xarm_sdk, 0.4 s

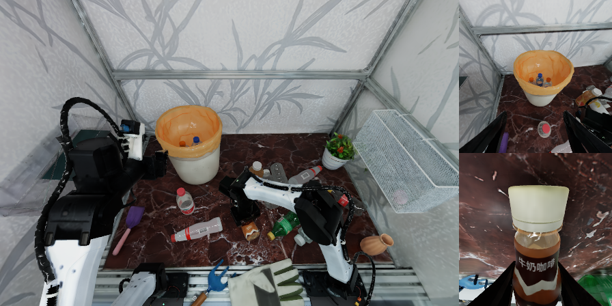R 214 -9 27, -18 -7 -98, 39 -92 -1, 54. L 286 282 394, 90 -9 -43, -11 -99 0, 80. Camera -49 59 795, 64 0 -77, -1 -100 0
right.set_servo_cartesian([213.9, -9.4, 26.8, -179.7, 11.3, 22.8])
right.set_gripper_position(501)
left.set_servo_cartesian([286.2, 282.0, 394.0, -179.6, -64.6, -6.4])
left.set_gripper_position(751)

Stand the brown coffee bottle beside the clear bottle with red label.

right.set_servo_cartesian([235.5, 13.8, 70.8, -171.5, 0.7, 31.2])
right.set_gripper_position(116)
left.set_servo_cartesian([286.2, 282.0, 394.3, -179.6, -64.7, -6.4])
left.set_gripper_position(752)
